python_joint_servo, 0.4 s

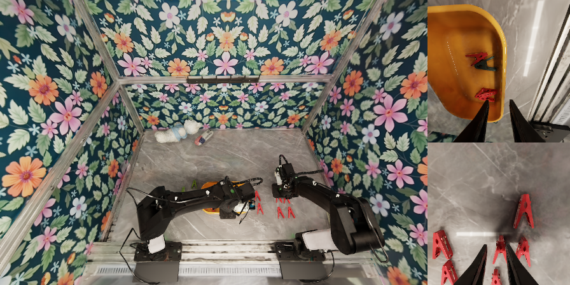R joints 9 81 37 -31 2 9, 258 -270 33, 25 1 -97, 0 -100 -1, 31. L joints -68 101 75 -61 -7 24, 150 7 102, 12 0 -99, -99 1 -12, 32. Camera -109 54 904, 63 1 -77, 0 -100 -1
right.servo_j([0.161, 1.416, 0.642, -0.533, 0.032, 0.157])
right.gripper.move(0.031)
left.servo_j([-1.184, 1.760, 1.315, -1.065, -0.116, 0.419])
left.gripper.move(0.032)

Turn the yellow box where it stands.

right.servo_j([0.131, 1.304, 0.730, -0.720, 0.020, 0.126])
left.servo_j([-1.184, 1.760, 1.315, -1.064, -0.117, 0.420])
